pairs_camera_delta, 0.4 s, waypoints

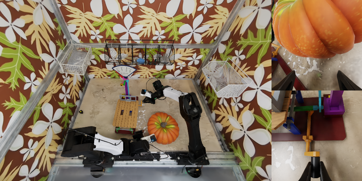R 80 95 987, -68 44 59, 10 -74 67, 15. L 64 318 790, 48 -10 87, 39 91 -11, 74. Camera 881, 0 -63 -78

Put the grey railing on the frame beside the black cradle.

R: position x=-3 y=+12 z=-18 rotation rx=+2.9 ry=+2.4 rz=-1.3 grip=-1 | L: position x=+0 y=+0 z=+0 rotation rx=+0.0 ry=+0.0 rz=-0.1 grip=+1
